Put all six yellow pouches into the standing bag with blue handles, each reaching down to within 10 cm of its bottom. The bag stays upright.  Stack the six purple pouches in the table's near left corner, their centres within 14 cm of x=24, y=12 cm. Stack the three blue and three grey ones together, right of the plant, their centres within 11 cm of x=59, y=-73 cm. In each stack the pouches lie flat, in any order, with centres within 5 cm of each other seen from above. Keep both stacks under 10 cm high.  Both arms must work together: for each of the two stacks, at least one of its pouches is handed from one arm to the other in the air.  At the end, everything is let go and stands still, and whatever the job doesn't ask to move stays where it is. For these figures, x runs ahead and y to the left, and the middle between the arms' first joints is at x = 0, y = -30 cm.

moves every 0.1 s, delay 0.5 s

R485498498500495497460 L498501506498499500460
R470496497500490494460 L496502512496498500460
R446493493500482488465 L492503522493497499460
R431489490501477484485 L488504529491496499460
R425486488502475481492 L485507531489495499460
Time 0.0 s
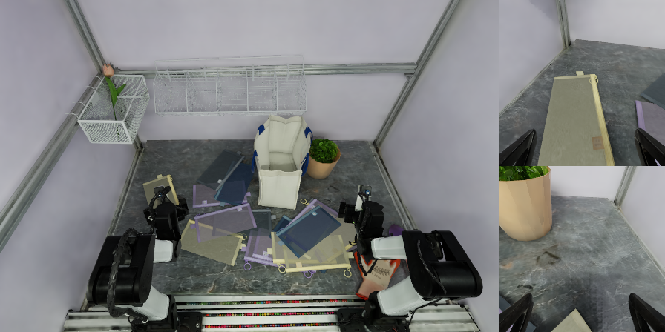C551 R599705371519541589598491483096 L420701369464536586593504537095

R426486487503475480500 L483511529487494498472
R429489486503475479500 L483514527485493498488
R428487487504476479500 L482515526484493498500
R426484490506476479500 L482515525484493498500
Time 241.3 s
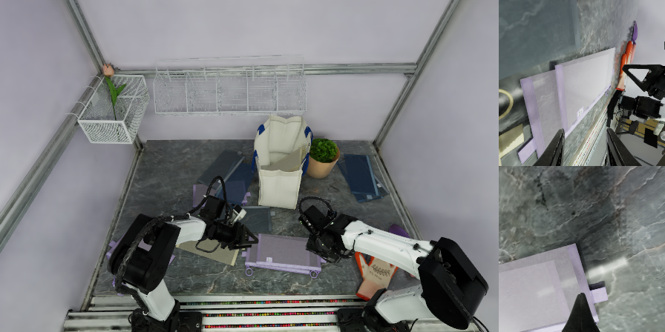C551 R559714328509597522593500462000 L502711332584553492553415495040

R493508502497498497500
R487517503493496494500
R488518503493496494500
R489513504495497496500
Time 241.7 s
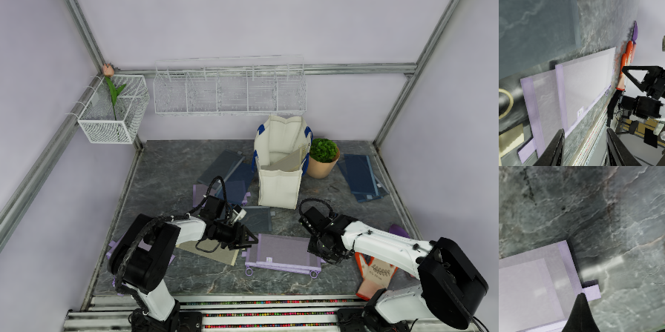C551 R560715326511597520592497462000 L502711332584553492553415495040

R493504505
R492500506
R493499505
R493499505
R493499505
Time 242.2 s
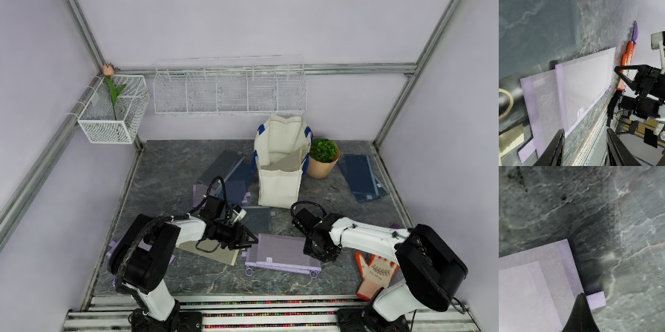C551 R559720326518598513593488464000 L502711332584553491553415495040

R493500505
R494501504500499500500
R497503502
R498506500497500498500
R499508499496500497500
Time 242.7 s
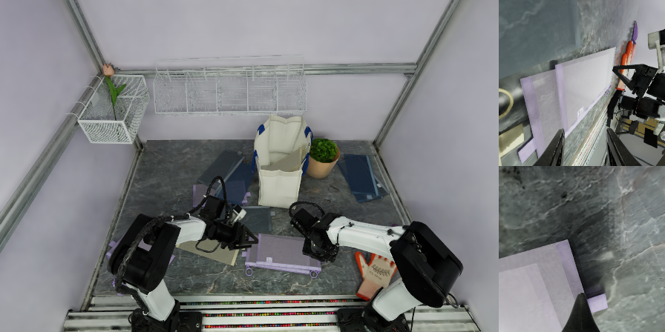C551 R559721326518598512593487465000 L502711332584553491553415495040

R499509499497500498500
R499509497
R499509497
R500508497
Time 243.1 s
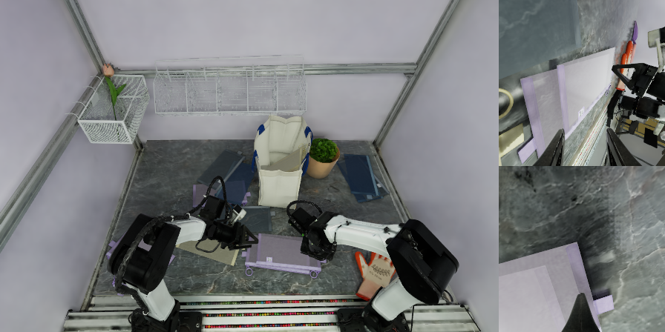C551 R557721327518598512593487465000 L502711332584553491553415495040

R500508497
R500508496
R500508496
R500508497
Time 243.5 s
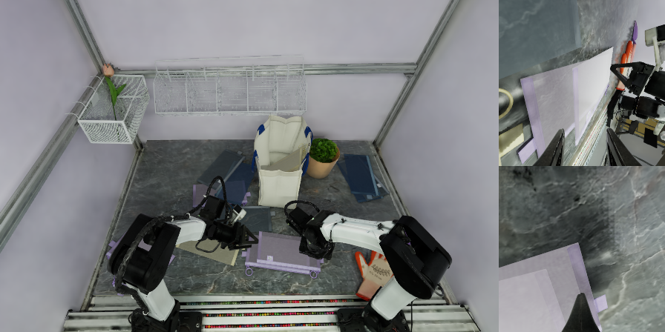C551 R557722327521597511593484466000 L502711332584553491553415495040

R500508497
R500508497
R500508496 L504507500
R500508496 L507515500500501500500
R500508496 L507513501
R500508496 L507507501
R500508496 L509500503
R500508497 L511498503
R500508496 L519500502
R500508496 L525502502
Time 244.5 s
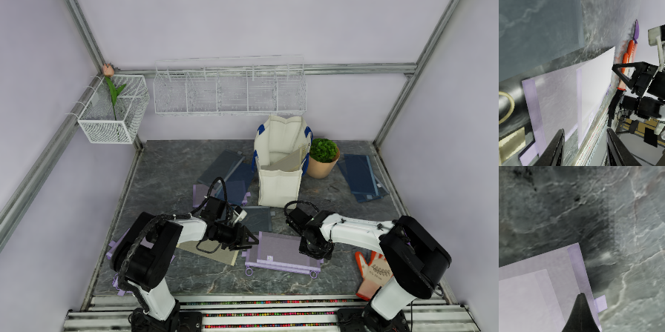C551 R557722327521597511593484466000 L503713331584553490553415495040

R500508496 L529503502
R500508496 L529503505501497502500
R500508496 L520501510502496501496
R500508496 L512499514503495501500
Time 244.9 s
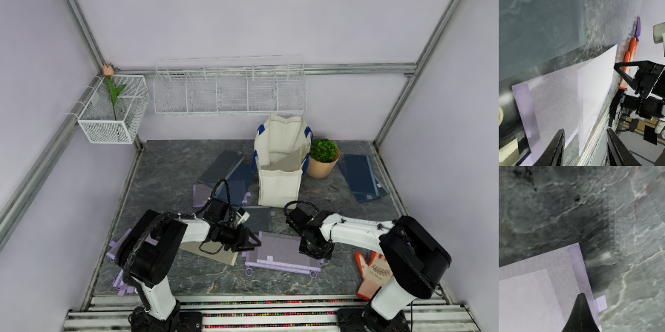C551 R557722327521597511593484466000 L505714330584553489552415495040

R500508496 L507496516504495500500
R500508496 L506495514504496500500
R500508496 L506495513504497499500
R500508496 L506495512505497499500
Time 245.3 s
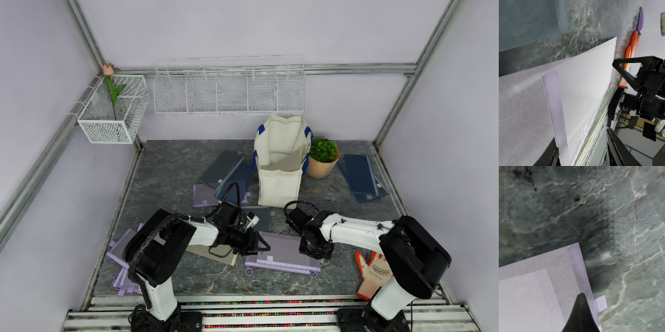C551 R557722327521597511593484466000 L513715327584553485553415495040

R500508496 L507489511504498496483
R500508496 L507484508503499493483
R499500497 L508475505501500489478
R497491498497500502500 L508467503501501485486
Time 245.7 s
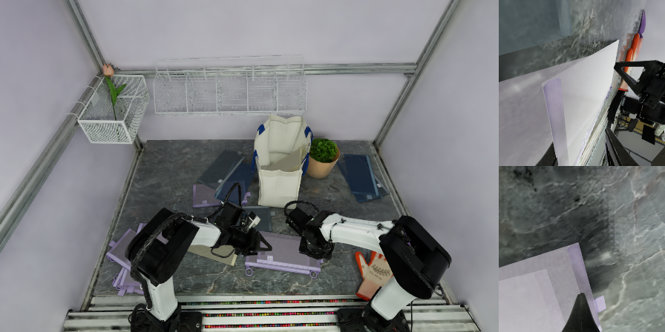C551 R557722327521597511593484466000 L514716327583554487554416497037

R502478498497501502500 L507465500500501485486
R507467498498501503500 L503473498498500488491
R516460494 L498484496497499494500
R523458492 L495492495496499498500
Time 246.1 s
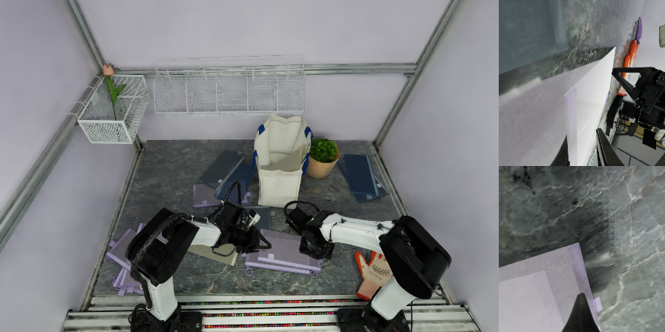C551 R558722328522597512592483466000 L515715330584553490553415497018

R513468492497497502500 L495480496
R502479493496493503500 L496468496
R492493492495491504500 L471467495500498497498
R487501492495491505500 L447473495499495495498
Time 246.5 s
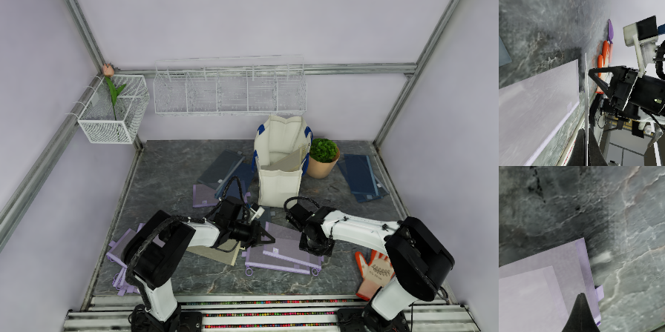C551 R557716329521597512592484465000 L519705331591540490540408494003

R484507490495491506500 L426484491498491494498
R482512491495491507500 L421495481496490494498
R482517490495491507500 L424497474497488492498
R483521489494492506500 L427495473500486490498
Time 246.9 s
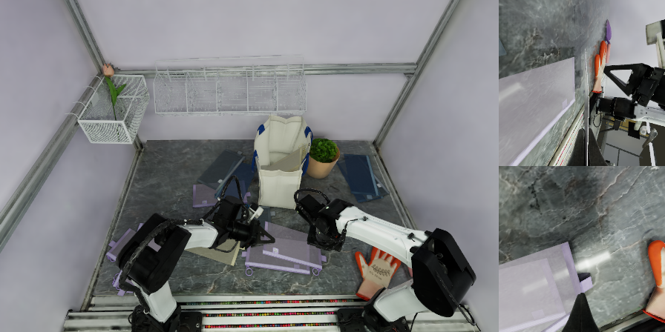C551 R561707329519597513593486466000 L518701330592539491539408496003

R485520488494492505500 L431494477502482489498
R486518490495493505500 L436495480503480488498
R489515491496494505500 L443495482503478489498
R491513491496495504500 L448496484503476489498
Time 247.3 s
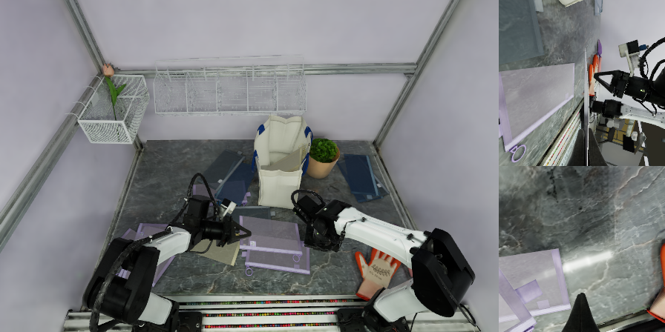C551 R556708328513598511596490474000 L495695333594535506535406501003

R494509493497497503500 L454495484503476490498
R496507494497498502500 L456494486503475491498
R499505494497498502500 L457494486503474492498
R500505493497498501500 L458494487503473492498
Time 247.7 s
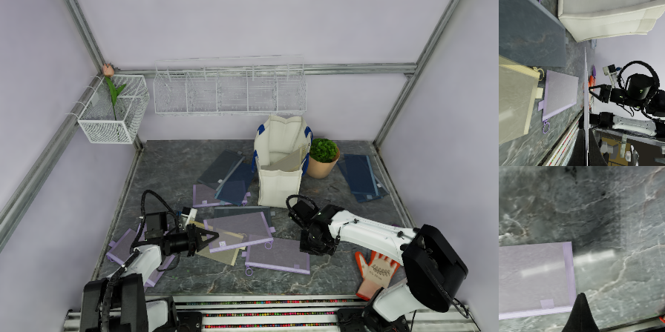C551 R552713326509599509598492480000 L469694331590528534527404506003

R500505493497498501500 L457494486502472493498
R501505493497499501500 L456493485501472494498
R501504494 L455493482500471495498
R500502497 L454493480499471497498
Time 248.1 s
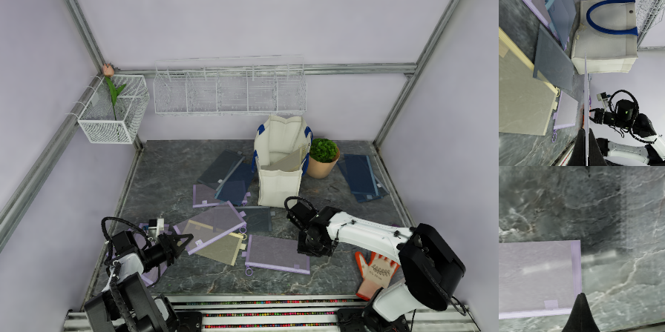C551 R551714325507599508598495483000 L449694330575523562521403511002

L455497474497471498498
L457501469494472498498
L464507466492475497498
L472509465491479497498
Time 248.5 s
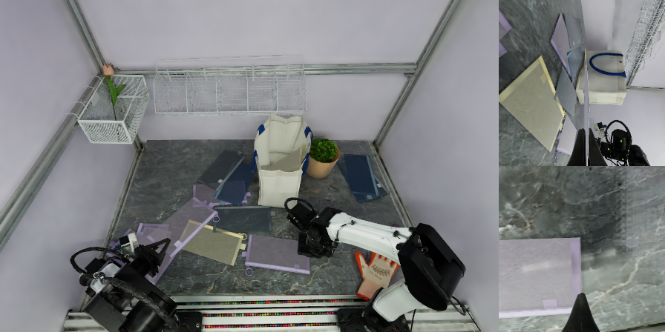C551 R551715324507600507598495483000 L431694327550522584514402517002

L484510471491485496498
L492508476493490496498
L501504487496495496498
L506501494499498495498
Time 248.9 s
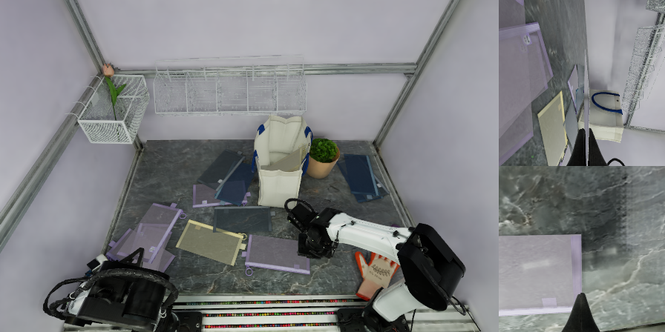C551 R550716324506600506599495484000 L412694319517525595509403524002

L509498500500500495498
L509496501501500495498
L508495501502500494498
L508495501502499494498
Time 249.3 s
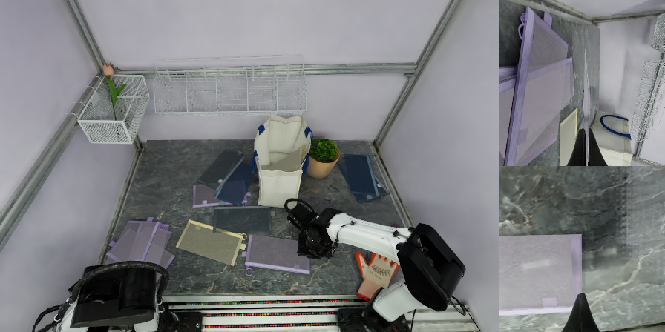C551 R550716324506600506599495484000 L403698309498534594505406534002

L507495501502499495498
L505496501502499496498
L504497501
L503498500
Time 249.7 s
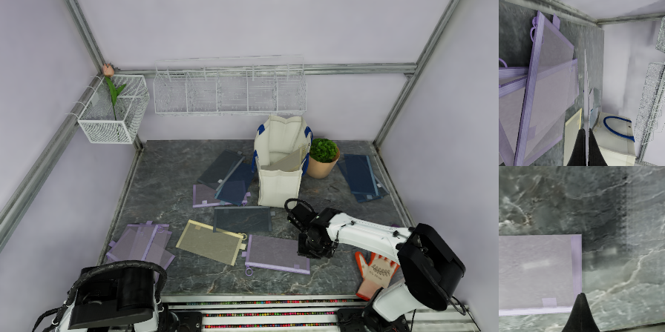C551 R550716324506600506599495484000 L403699308498536593504407536002

hold
hold
hold
hold
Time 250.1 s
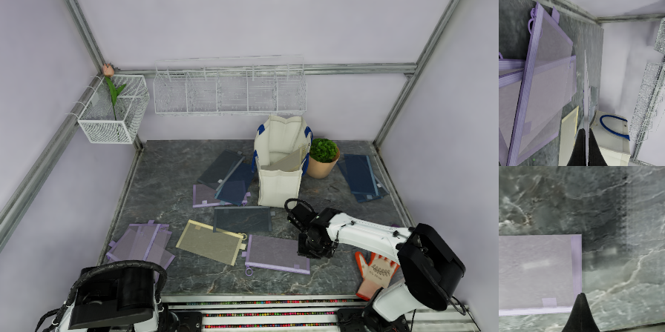C551 R550716324506600506599495484000 L404698309499535594501406535002

hold
R499508500497499497500 L499508497
R498517499494499494500 L498516494
R498519500494499494500 L498517495
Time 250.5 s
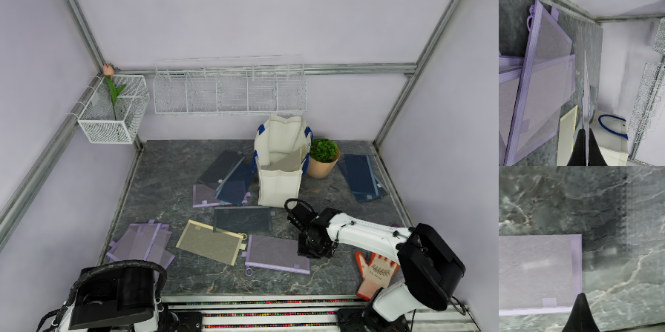C551 R550716324506600506599495484000 L405698308499535594500406535002

R497513502496499496500 L499516497
R495503505 L499511498497502504540
R493499506 L499510498496502503540
R494498506 L500517498490502502526
R494498505 L501525497483502500500
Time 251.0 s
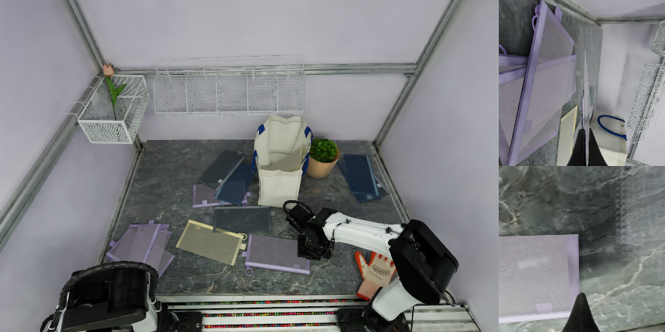C551 R551719323510599501598490485000 L404700308499533594497406533002

R495499505501499500500 L500533496477501500500
R495499505 L498537495474500499500
R496501503500500499500 L495530485475499498500
R498502501 L493521475478497498500
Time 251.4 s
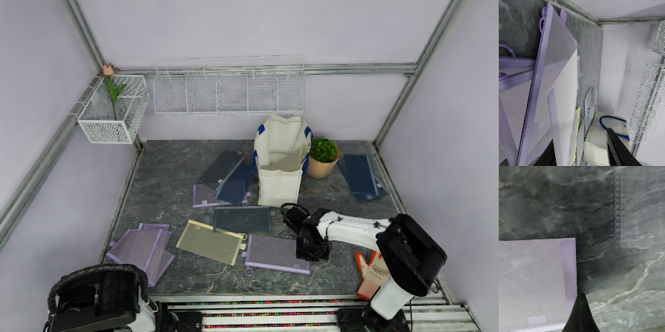C551 R552722322513599498598487485000 L404702307498534594499406534041

R499504500499500498500 L492514468480497498500
R500505499 L494509465481499499500
R500507499 L498488468486502500500
R499509498 L501470470490503499500
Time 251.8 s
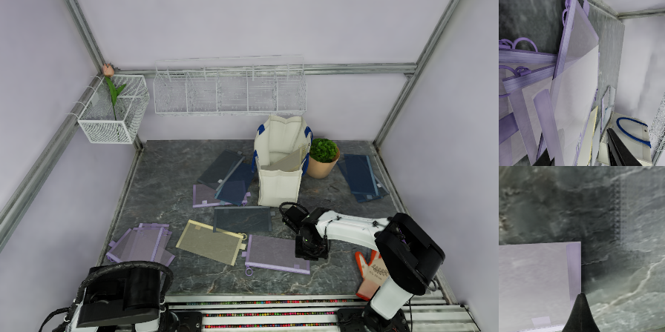C551 R551722323512599499598488485000 L406709307500550587502413550041

R499509498 L516473496494515498500
R499508498 L532485523497527495500
R499508498 L549499541499536491500
R499508498 L550503542499535490500
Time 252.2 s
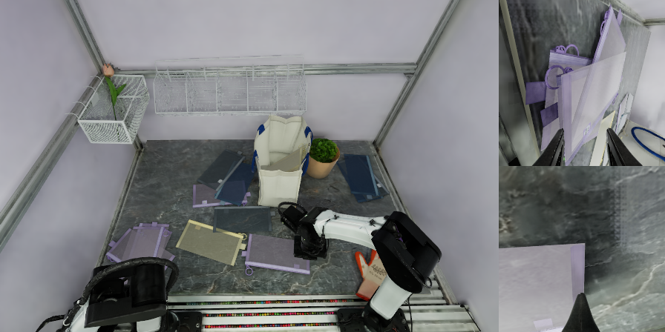C551 R550722324514599498598486486000 L404712299496563578498422563041

R499508498 L547503537499531491500
R499508498 L544501536500529493500
R499508498 L543500534501528495500
R499508498 L544499533502528495500
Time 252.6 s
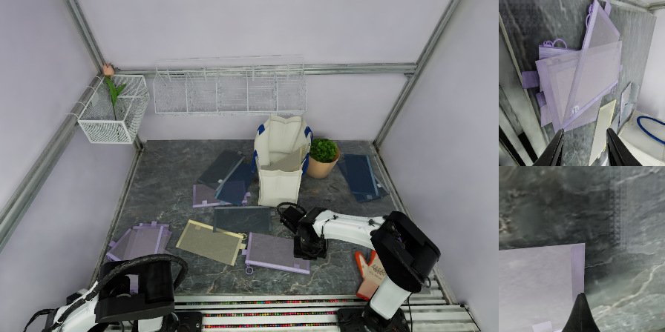C551 R550723324514599499598486486000 L407705300509567574510425566041

R499508498 L546499532503528495500
R499508498 L547499531503528495500
R499508498 L549498531504528496500
R499508498 L550497533505528497500
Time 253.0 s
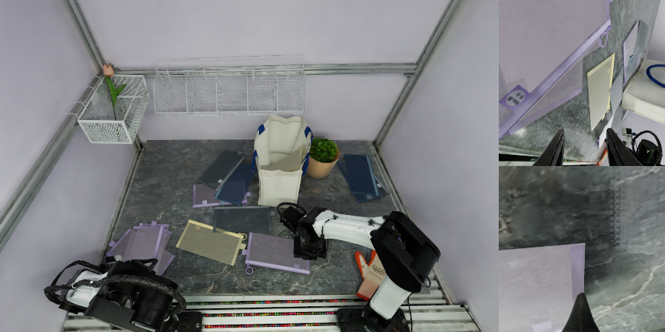C551 R550723324514599499598486486000 L425705312544564562530424557041

R499508498 L554497533507528497500
R499508498 L559498533507527497500
R499508498 L565502530508527497500
R499508498 L570505529509527497500
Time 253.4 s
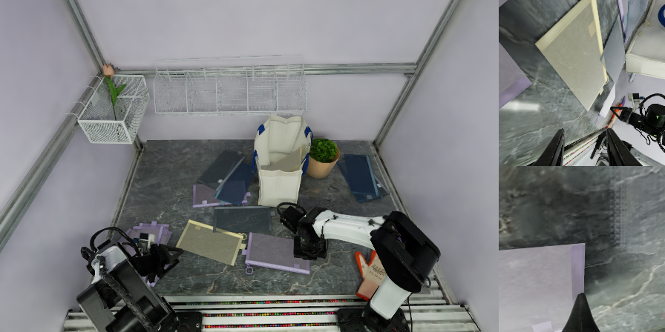C551 R550723324514599499598486486000 L444705320569560541545421542041

R499508498 L567510527509524497500
R499508498 L562512525509520498500
R499508498 L548512522509514498500
R499508498 L538510519508510498500
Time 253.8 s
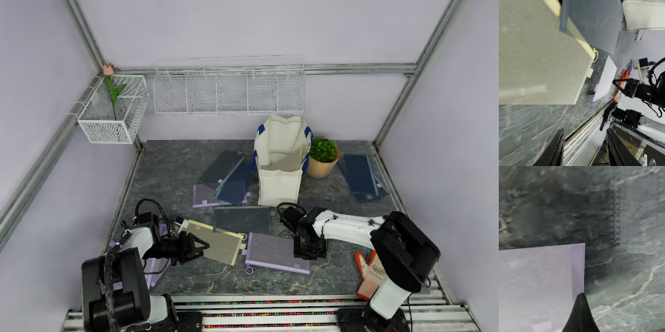C551 R550723324514599499598486486000 L465705325582556513553418521041

R499508498 L523506518507504498500
R499508498 L513502516506501499500
R499508498 L507499514505499499500
R499508498 L506499512504499499500
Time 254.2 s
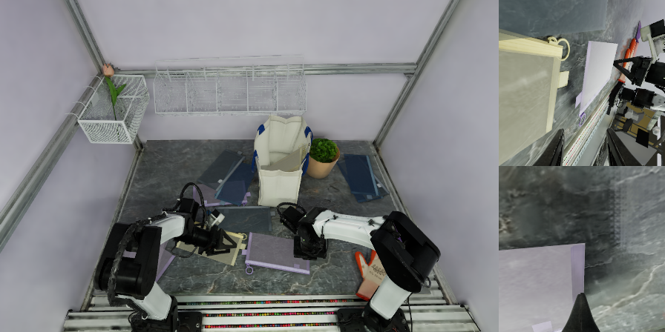C551 R550723324514599499598486486000 L486710327583554489554416502041

R499508498 L506499511504500500500
R499508498 L506499510504500500500
R499508498 L505500509503500500500
R499508498 L503501506
